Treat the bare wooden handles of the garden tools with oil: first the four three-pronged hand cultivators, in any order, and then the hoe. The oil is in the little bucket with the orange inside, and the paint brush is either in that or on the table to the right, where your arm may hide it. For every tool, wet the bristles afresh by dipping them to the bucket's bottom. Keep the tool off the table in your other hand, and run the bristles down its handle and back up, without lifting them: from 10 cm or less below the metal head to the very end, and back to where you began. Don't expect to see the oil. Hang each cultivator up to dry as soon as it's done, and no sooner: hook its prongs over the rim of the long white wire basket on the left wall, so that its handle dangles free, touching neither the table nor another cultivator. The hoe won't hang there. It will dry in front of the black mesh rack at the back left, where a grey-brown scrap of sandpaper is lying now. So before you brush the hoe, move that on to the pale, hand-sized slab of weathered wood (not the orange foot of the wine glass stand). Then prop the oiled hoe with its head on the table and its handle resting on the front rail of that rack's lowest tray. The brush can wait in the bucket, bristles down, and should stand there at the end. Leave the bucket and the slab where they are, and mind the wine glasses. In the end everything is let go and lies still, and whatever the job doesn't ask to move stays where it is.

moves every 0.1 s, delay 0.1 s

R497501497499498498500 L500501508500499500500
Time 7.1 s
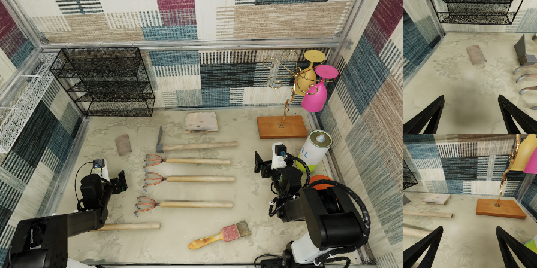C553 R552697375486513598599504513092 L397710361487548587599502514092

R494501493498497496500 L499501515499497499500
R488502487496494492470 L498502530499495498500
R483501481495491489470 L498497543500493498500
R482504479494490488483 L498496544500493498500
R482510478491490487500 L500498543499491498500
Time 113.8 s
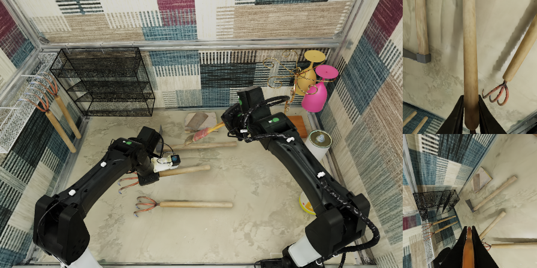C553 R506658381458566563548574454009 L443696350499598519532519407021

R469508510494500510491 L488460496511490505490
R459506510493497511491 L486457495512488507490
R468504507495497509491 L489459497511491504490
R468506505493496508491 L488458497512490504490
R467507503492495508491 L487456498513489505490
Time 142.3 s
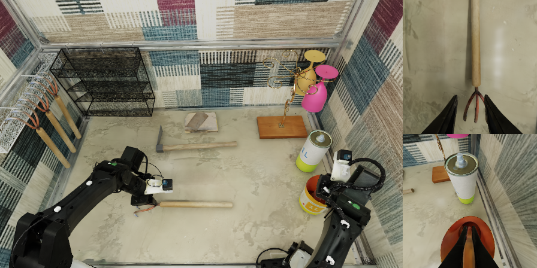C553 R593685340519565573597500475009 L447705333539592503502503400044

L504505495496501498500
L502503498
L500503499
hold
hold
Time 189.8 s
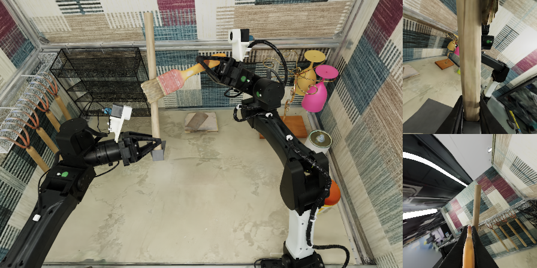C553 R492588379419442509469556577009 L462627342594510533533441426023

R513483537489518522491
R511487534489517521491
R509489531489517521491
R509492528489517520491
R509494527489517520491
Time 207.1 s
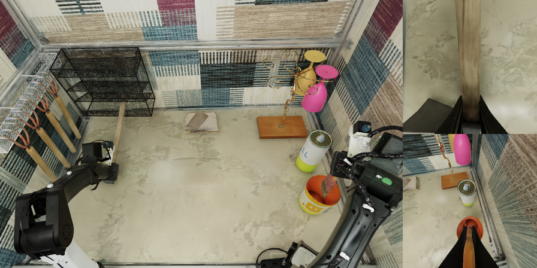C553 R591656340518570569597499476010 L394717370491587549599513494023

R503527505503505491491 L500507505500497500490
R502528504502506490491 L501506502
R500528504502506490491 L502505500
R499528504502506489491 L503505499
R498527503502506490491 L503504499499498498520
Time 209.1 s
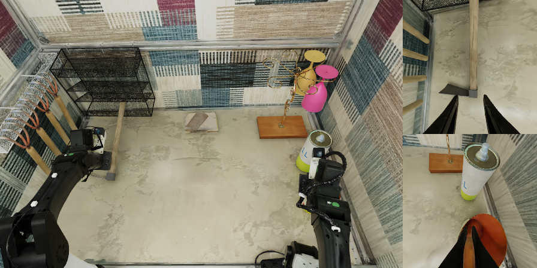C553 R583688342530568567595481477015 L395692368489583555599514499041

R501498499500501499530 L504500480492500499500
R500499498 L503504482493500499500
R495490488 L503504483494500499500
R490481478 L503503485495500499500
R487472470 L503503485495500499500
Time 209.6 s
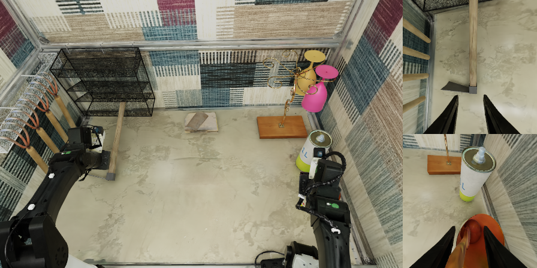C553 R583686341532566568595479476050 L395690367489584553599514498041

R488467467 L503503485495500499500
R490472467495501502500 L503502487496500499500
R492485472493501502500 L502503490497500499500
R494489476493501502500 L501504494
R495492480492501501500 L501506496
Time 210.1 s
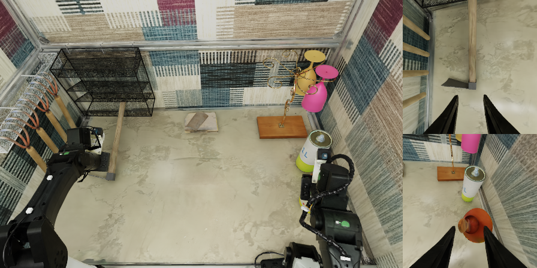C553 R578671332531563571595480476050 L396689364489586551599514498041

R496489482494501501500 L500506497
R497488485495501501500 L500505498
R499492487495501501500 L500504499
R499495488495501501500 L500502500
R498496490495501500500
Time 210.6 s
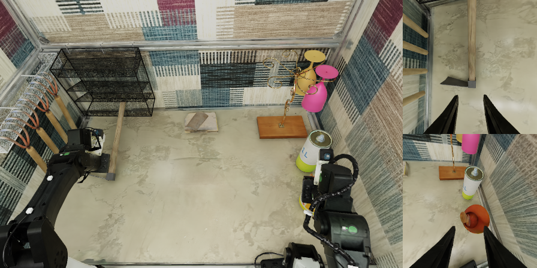C553 R577666328531563571595481475050 L396690363489586549599514498041

R498498492495500500500
R499497493495500500500
R501496492496501500500
R500494493496501500500
R500496494496501500500
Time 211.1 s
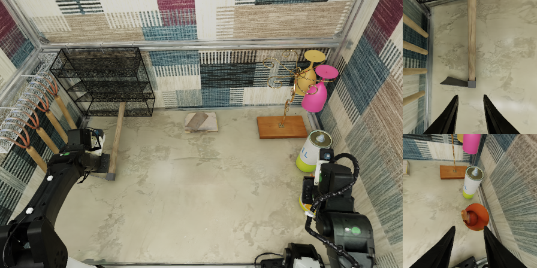C553 R576664327531564570595480476050 L396690363489586549599513498041

R500499495496501500500
R501502495496501500500
R501502495496500500500
R500502495497500500500
R500502495497500500500
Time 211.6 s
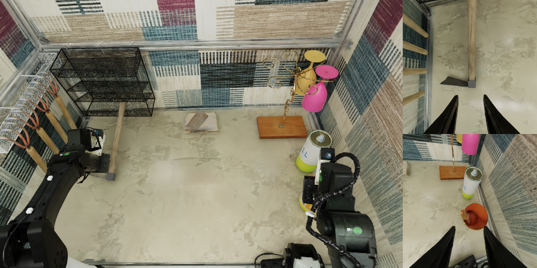C553 R576663327532565569595480476050 L396690363489586549599513498041

R500501496497500500500
R500500498
hold
hold
hold
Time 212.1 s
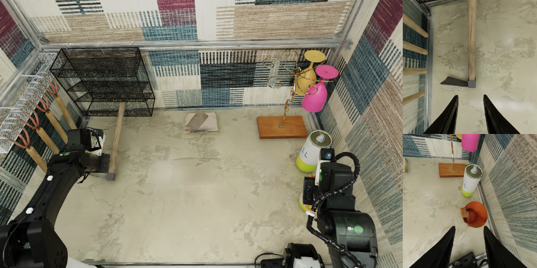C553 R576663326532567567595479476050 L396690363489586549599513498041

hold
hold
hold
hold
hold
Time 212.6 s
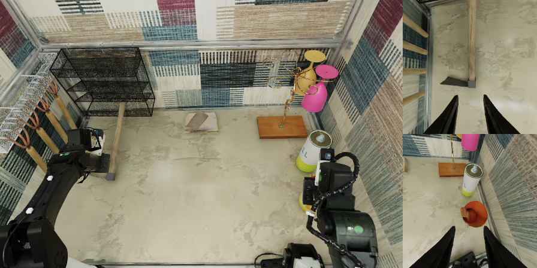C553 R576663326532567567595479476050 L396690363489586549599514498041

hold
hold
hold
hold
hold
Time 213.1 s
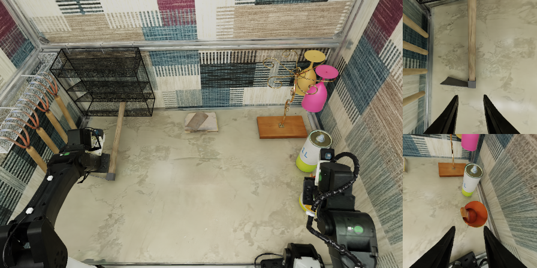C553 R576663326532567567595479476050 L396690363489586550599514498041

hold
hold
hold
hold
hold
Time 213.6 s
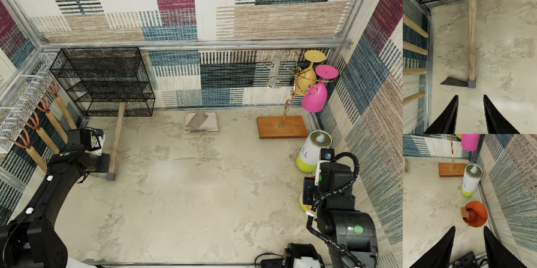C553 R576663326532567567595479476050 L396690363489586550599514498041

done
